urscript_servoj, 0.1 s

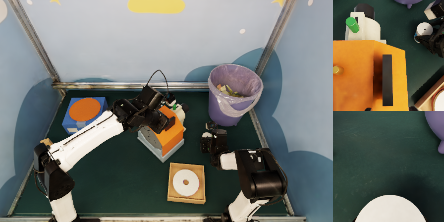R joints 6 95 30 28 -1 -1, 392 -266 36, 79 9 -61, 11 -99 1, 47. L joints -45 106 107 -51 0 -1, 341 -46 254, 45 -46 -76, -71 -70 0, 34. Camera -133 -43 882, 64 -2 -76, 0 -100 2
servoj([0.0971, 1.6625, 0.5222, 0.4801, -0.0237, -0.0228]) # right
rq_move(125) # right
servoj([-0.7836, 1.8502, 1.8665, -0.8820, 0.0025, -0.0189]) # left
rq_move(161) # left

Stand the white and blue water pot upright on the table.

servoj([0.1067, 1.6920, 0.5018, 0.5745, -0.0131, -0.0064]) # right
rq_move(246) # right
rq_move(162) # left
